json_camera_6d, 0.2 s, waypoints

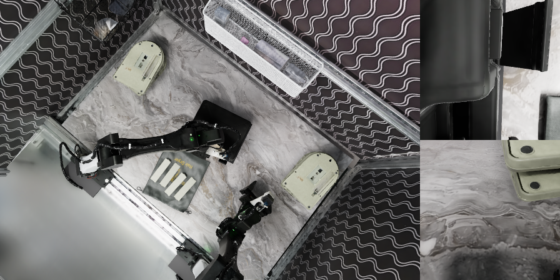R 218 218 1041, 60 -56 57, 67 74 1, 93. L -2 37 1047, 28 20 94, -43 90 -6, 30. Camera 1096, 0 -13 -99
{"right": {"position": [0.218, 0.218, 1.041], "rotation": [0.426, -0.380, -0.821, 0.674, 0.739, 0.008], "gripper": 0.093}, "left": {"position": [-0.002, 0.037, 1.047], "rotation": [0.855, 0.389, -0.343, -0.433, 0.899, -0.061], "gripper": 0.030}}

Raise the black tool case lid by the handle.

{"right": {"position": [0.218, 0.218, 1.041], "rotation": [0.426, -0.380, -0.821, 0.674, 0.739, 0.008], "gripper": 0.093}, "left": {"position": [-0.002, 0.038, 1.044], "rotation": [0.856, 0.390, -0.339, -0.434, 0.899, -0.063], "gripper": 0.025}}
